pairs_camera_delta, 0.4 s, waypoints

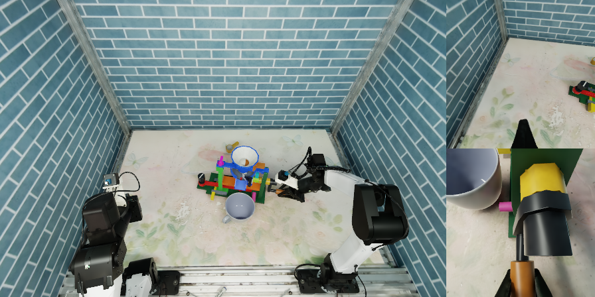R 239 184 919, -70 36 62, 19 -75 64, 22. L -289 146 664, -19 -32 93, 98 -16 14, 0. Camera 903, 1 -64 -77

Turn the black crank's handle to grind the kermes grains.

R: position x=-5 y=+8 z=-34 rotation rx=+1.0 ry=-0.1 rz=-0.1 grip=-1 | L: position x=+0 y=+0 z=+0 rotation rx=+0.2 ry=+0.3 rz=+0.1
